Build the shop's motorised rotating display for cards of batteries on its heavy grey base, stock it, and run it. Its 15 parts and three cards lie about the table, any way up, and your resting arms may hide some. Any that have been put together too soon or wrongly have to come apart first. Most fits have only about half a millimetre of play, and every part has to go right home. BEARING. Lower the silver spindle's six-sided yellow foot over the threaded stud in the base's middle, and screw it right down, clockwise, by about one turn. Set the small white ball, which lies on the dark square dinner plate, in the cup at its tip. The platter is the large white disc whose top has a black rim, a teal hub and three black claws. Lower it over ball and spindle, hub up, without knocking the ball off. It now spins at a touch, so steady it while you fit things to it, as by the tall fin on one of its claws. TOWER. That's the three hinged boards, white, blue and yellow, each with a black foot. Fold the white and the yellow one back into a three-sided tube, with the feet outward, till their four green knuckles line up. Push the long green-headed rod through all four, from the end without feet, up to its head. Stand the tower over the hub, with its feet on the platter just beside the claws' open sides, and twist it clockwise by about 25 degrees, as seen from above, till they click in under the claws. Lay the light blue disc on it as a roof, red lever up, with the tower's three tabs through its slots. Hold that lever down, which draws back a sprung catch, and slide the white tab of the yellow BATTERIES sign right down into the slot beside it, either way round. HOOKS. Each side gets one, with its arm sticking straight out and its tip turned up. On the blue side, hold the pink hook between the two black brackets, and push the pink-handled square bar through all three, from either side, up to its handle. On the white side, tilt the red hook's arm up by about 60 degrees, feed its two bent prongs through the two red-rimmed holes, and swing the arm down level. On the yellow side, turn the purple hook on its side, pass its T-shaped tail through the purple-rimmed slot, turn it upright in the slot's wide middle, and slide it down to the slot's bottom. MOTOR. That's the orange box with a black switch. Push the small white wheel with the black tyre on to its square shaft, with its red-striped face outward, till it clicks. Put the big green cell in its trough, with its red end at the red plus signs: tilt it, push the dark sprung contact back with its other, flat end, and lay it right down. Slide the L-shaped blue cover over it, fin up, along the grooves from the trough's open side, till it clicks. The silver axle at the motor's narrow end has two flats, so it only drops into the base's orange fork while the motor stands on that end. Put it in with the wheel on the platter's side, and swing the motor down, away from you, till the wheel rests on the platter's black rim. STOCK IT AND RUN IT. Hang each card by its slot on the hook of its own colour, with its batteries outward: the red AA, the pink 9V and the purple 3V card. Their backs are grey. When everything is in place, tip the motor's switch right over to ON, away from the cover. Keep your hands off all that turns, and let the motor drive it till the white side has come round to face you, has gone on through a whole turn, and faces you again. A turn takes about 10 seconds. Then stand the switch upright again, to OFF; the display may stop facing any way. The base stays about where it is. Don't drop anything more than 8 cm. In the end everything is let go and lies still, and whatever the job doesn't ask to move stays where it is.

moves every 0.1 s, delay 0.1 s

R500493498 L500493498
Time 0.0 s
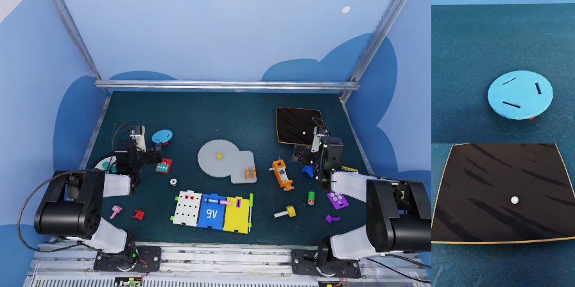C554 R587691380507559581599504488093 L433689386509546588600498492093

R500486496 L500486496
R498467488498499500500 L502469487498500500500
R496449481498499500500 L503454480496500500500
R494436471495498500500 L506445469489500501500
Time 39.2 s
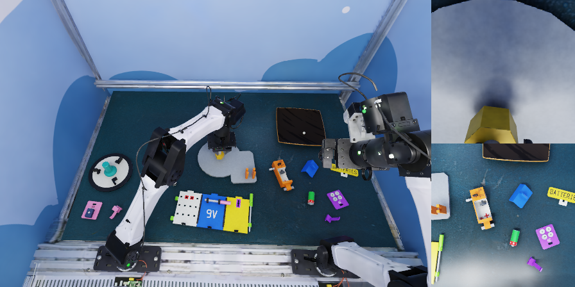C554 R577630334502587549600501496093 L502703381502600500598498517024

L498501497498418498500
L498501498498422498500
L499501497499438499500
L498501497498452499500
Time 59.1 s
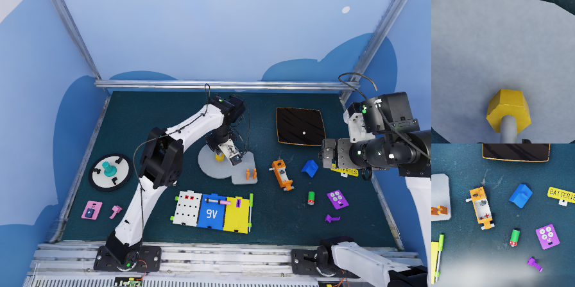C554 R577630334502587549600501496093 L504699380499600505413502451023

L498509496497496501500
L497500495498493500500
L499484495501484496500
L500473495503477494500
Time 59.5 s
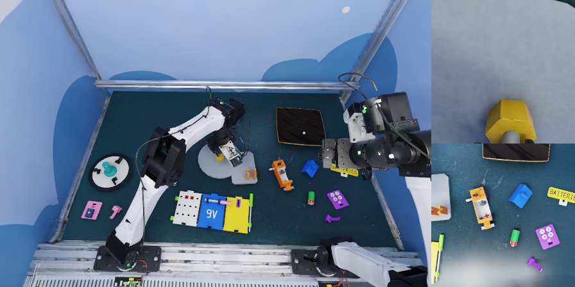C554 R577630334502587549600501496093 L505703380498600504414501449026

L500460495505471492500
L500449496507468491500
L499452496506473492500
L499460497505478493500
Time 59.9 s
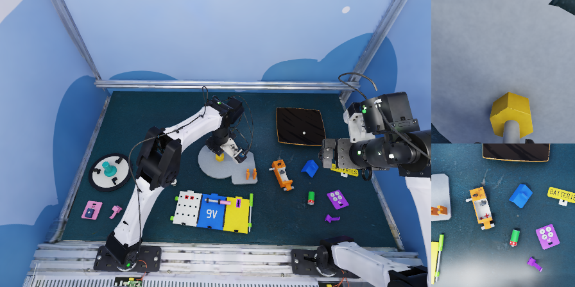C554 R577630334502587549600501496093 L505698380503600508430508429026

L498471497503486496500
L497478496502491497500
L497480496501495498500
L497480495501497499500
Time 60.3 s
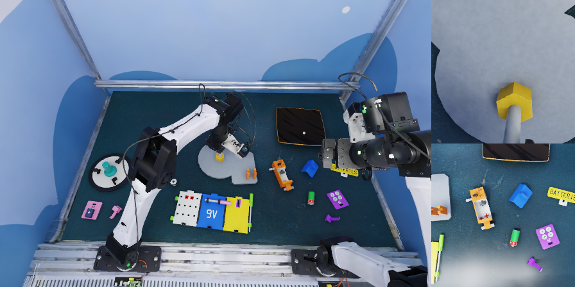C554 R577630334502587549600501496093 L505695381505599511440511421026

L497479496501498499500
L498479496
L498480497
L498484497
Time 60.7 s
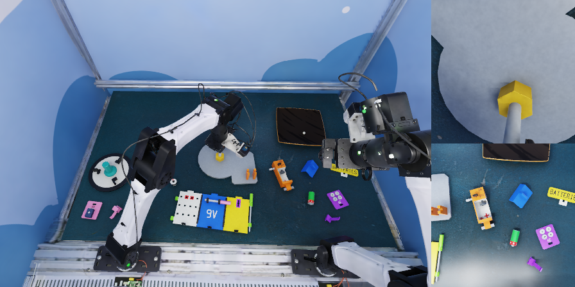C554 R577630334502587549600501496093 L505693380506599512442513420026

L498491497
L498499497
L499503498
L500503499
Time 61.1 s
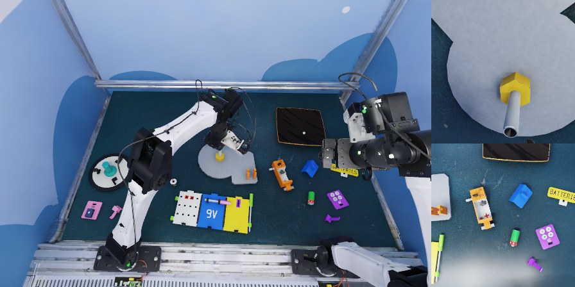C554 R577630334502587549600501496093 L504689380506599513442514420026

L500503500
L500504500
L500504500
L500504500
L500504500
L500504500
L500504500
L500507500499497500500
L500510500498494501500
L500519500496485502500
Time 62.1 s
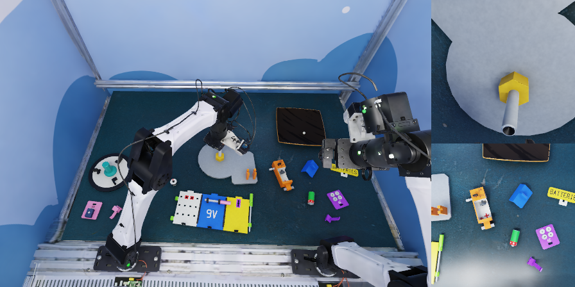C554 R577630334502587549600501496093 L504688380506599512443514419026

L499528500493478503500
L498535501491471504500
L496536501490466504500
L495529500492458503500
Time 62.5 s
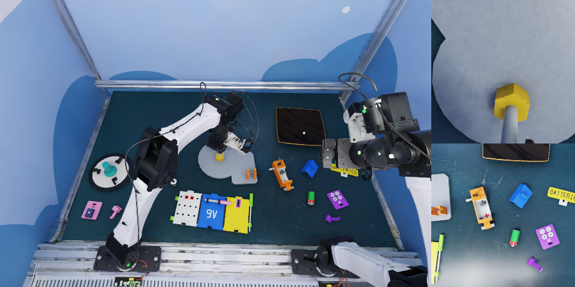C554 R577630334502587549600501496093 L505696380502600507460508409026

L494521499493451502500
L495512499495441501500
L496507500497433500500
L497506499498427499500
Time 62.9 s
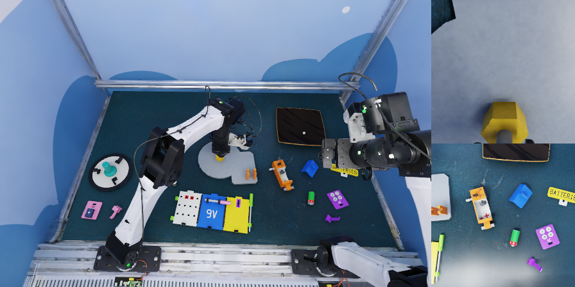C554 R577630334502587549600501496093 L504701381499600502505502400026

L497506499498424499500
L497506500498422499500
L497506500498421499500
L496506500498420499500
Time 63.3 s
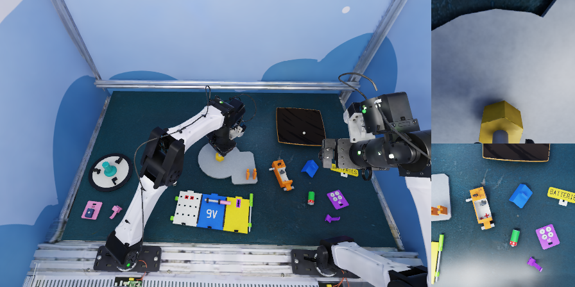C554 R577630334502587549600501496093 L503701381500600501569501428026

L497506500498420499500
L496506500498420499500
L496506501498421500500
L496506501498425500500
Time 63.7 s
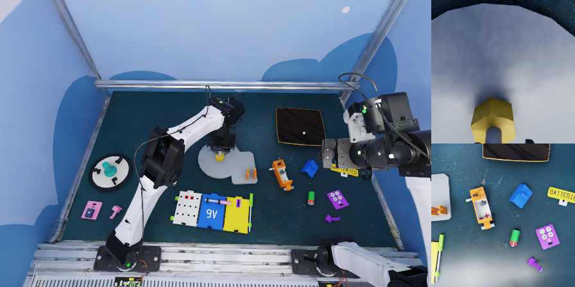C554 R577630334502587549600501496093 L503701380503600500600497495026

L496506501498428500500
L495506500498443501500
L495507500498456501500
L495506500498472502500
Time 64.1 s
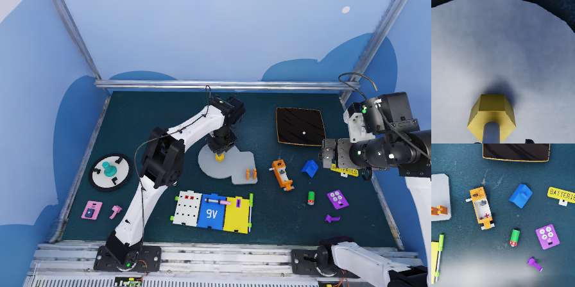C554 R577630334502587549600501496093 L503701379504600501584496555026

L495506500499484502500
L495507500499491503500
L495507500499495503500
L494507500499497503500
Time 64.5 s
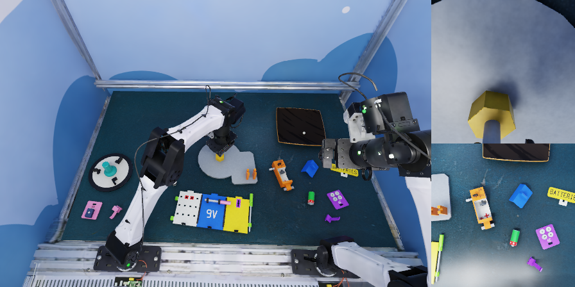C554 R577630334502587549600501496093 L503701379504600501573496568026

L494507501499498503500
L494506500499499503500
L495505500
L495503501
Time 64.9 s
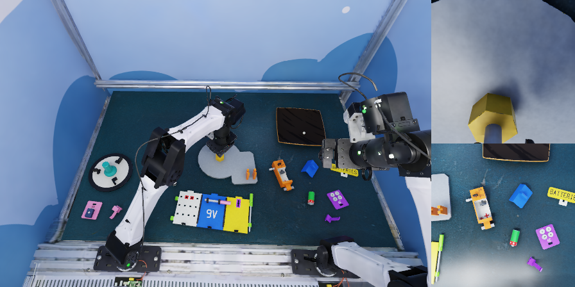C554 R577630334502587549600501496093 L503702379504600500572497570026

L496500501
L497499501
L498499501
hold
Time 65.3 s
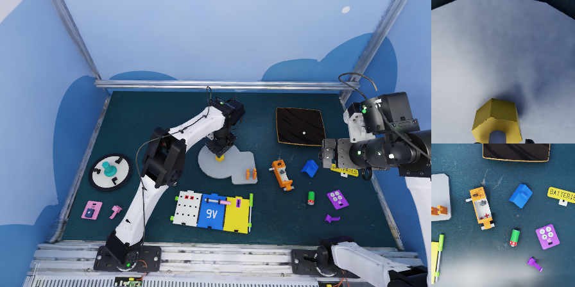C554 R577630334502587549600501496093 L502703379502600500572499570026

hold
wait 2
L501499500500500500495
L500499500500500500495
hold
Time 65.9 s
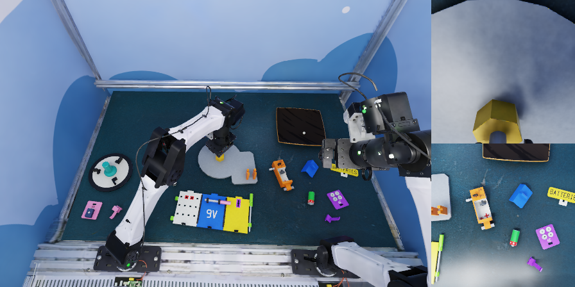C554 R577630334502587549600501496093 L502703379502600500572499570023

hold
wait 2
L500501499500500500495
L500501500500500500495
L500501499500500500495
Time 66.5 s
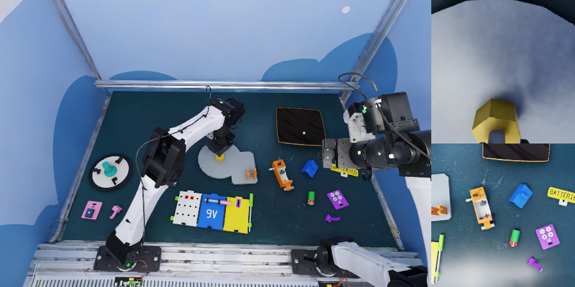C554 R577630334502587549600501496093 L502702379502600500572498570018

L500501500500500500495
L500501500500500500495
L501501501500500499495
L502501501
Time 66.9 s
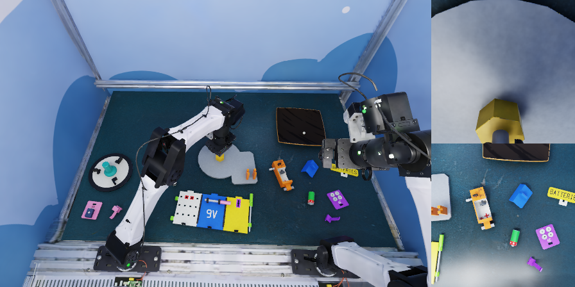C554 R577630334502587549600501496093 L501702379501600500572499570012

L502501501
L501501501
L501501501500500499495
L502501501500500499508
hold
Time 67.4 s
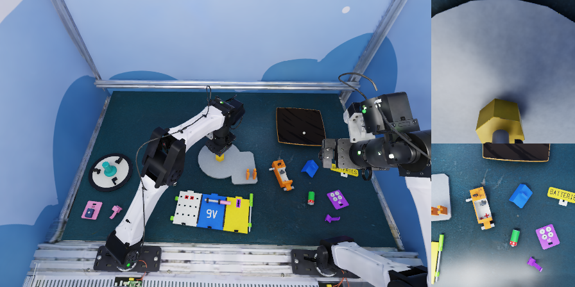C554 R577630334502587549600501496093 L501702379501600500572499570012

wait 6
L501501500500505500500
L501501501500510500500
L501501501500524500500
L501501501500536500500
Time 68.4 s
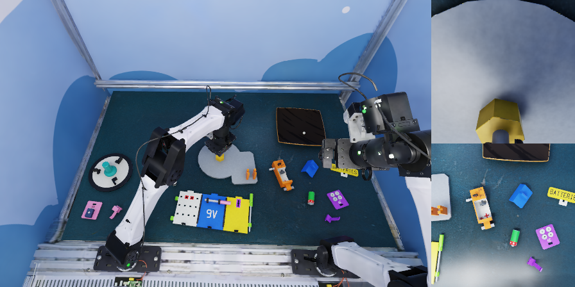C554 R577630334502587549600501496093 L501702379501600499575499566012

L501501501500547501500
L501502500500555501500
L501501500501560501500
L501501500501563501500
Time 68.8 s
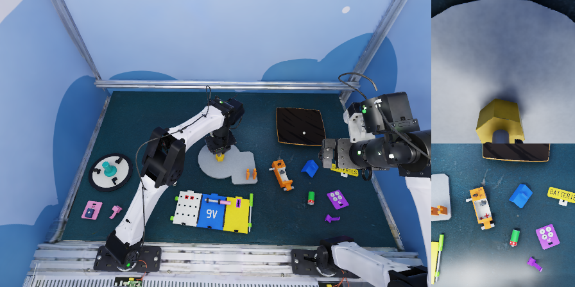C554 R577630334502587549600501496093 L501702379501600498595500530012

L501502500501564502500
L501501500501565502500
L501501500500566502500
L501500499500566502500
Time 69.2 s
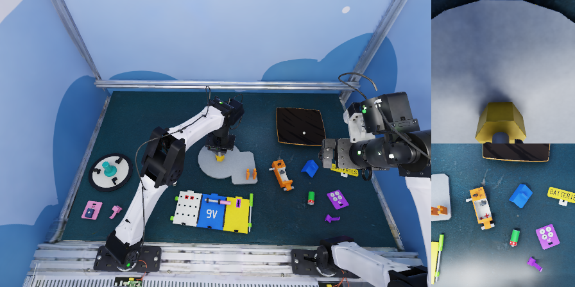C554 R577630334502587549600501496093 L501703380500600498596499473012

L501500499500566502500
L502500499501566502500
L502500499501567502500
L501500499501567502500
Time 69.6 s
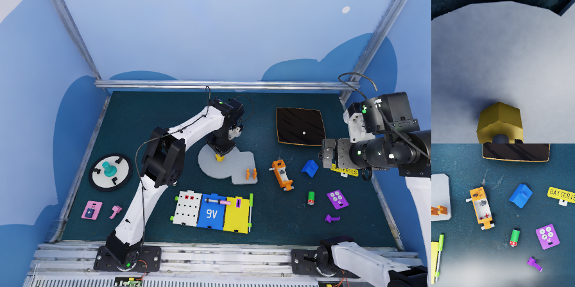C554 R577630334502587549600501496093 L502703380499600498564499423012

L500499499500567502500
L500499498500567502500
L500498499501566502500
L500498500501566502500
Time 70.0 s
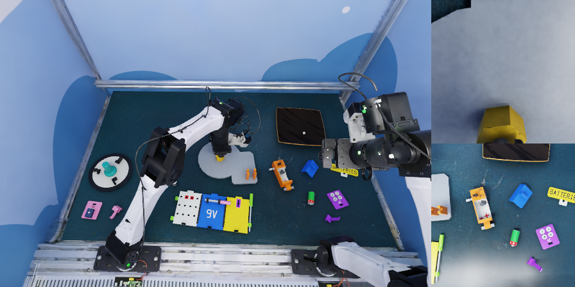C554 R577630334502587549600501496093 L503704380499600499508499400012

L500498500501566502500
L500498500501566502500
L500498501502563502500
L500497501502560502500
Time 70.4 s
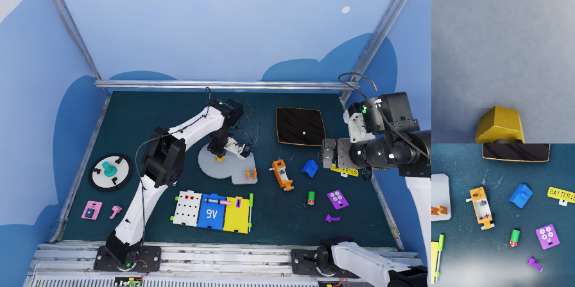C554 R577630334502587549600501496093 L504704379498600500450499413012

L500498501502548501500
L500497501502538501500
L501497501502525501500
L501497501501515501500
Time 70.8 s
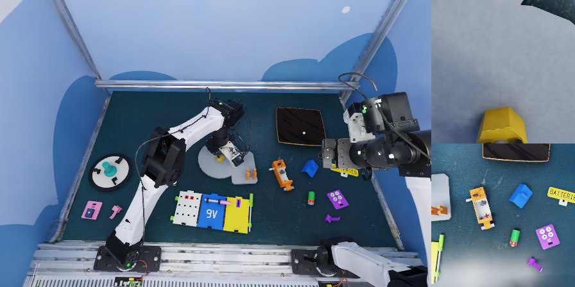C554 R577630334502587549600501496093 L504704379498600500419499442012

L501496501501509500500
L501496502501506500500
L501496502502505500500
L501496502502504501500
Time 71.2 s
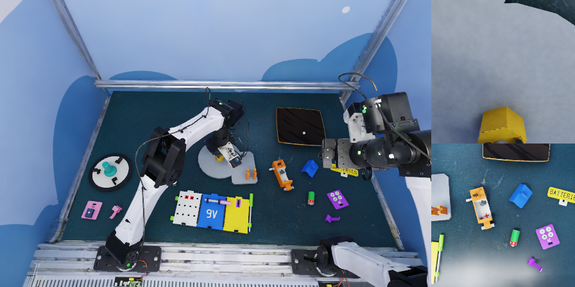C554 R577630334502587549600501496093 L504704379498600501414499449012

L501496502502503500500
L501496502
L501496502
L501497502
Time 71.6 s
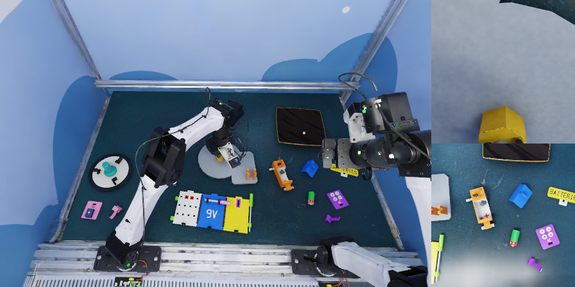C554 R577630334502587549600501496093 L504704378498600501413499451012

L501497502
L500497502
L500497502
L500497502501499500505
L500497501
L500497501
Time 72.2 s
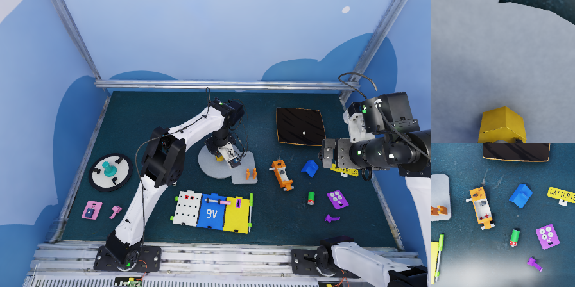C554 R577630334502587549600501496093 L504704378498600501413499451012

L500497501
L500497502
L500497502501499500514
L500497501501499500510
L501497499500500499505
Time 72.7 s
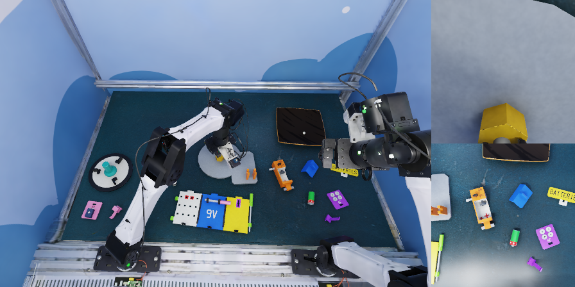C554 R577630334502587549600501496093 L503704380497600503413499451020

L501498494
L500498493496500499500
L500498493496500499500
L501498493497500499500
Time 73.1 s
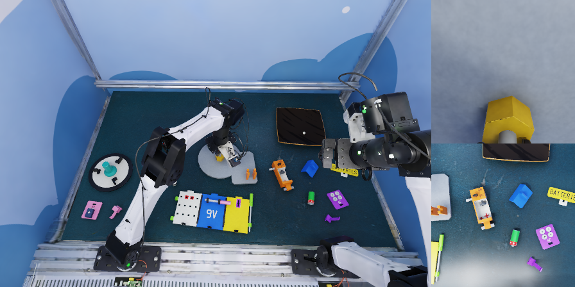C554 R577630334502587549600501496093 L503704381497600505413500451022

L501499493497500499505
L500500495497500500505
L499496496499496499500
L500492498500492498500
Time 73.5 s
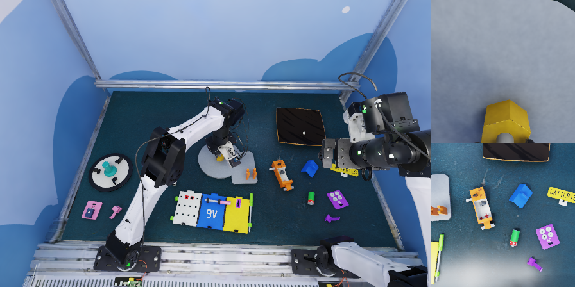C554 R577630334502587549600501496093 L504703380498600503413499451026

L500482499503484496500
L500475499505477494500
L501471499506473493500
L505470501507470492500
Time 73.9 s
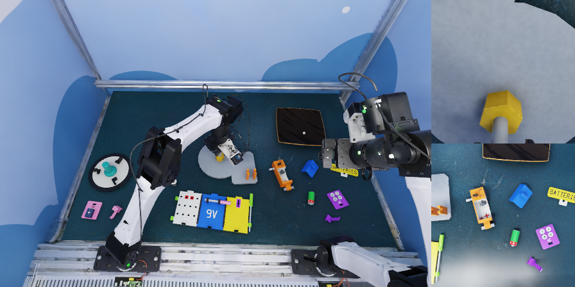C554 R577630334502587549600501496093 L503697378501600505421503439026

L506479503506475493500
L504488503504479495500
L504498503502487497500
L504503503502492498500
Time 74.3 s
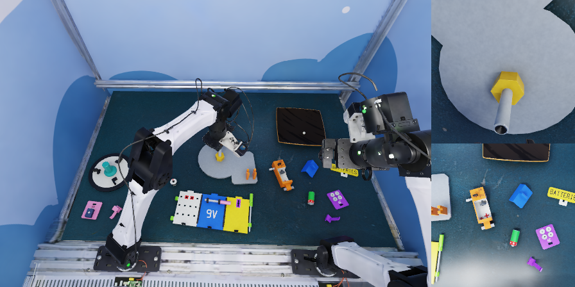C554 R577630334502587549600501496093 L503688379505599510438511423026

L504505503502496499500
L504505503
L504503503
L504503503
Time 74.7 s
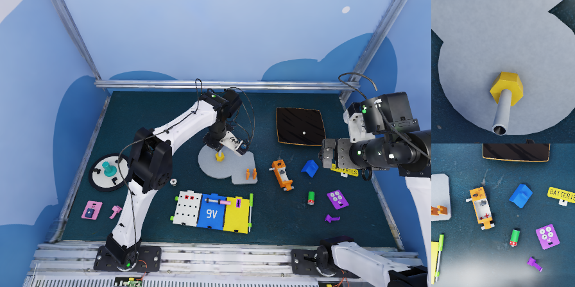C554 R577630334502587549600501496093 L503689379505599510441511420026

L503502503
L502500503
L501499503
hold
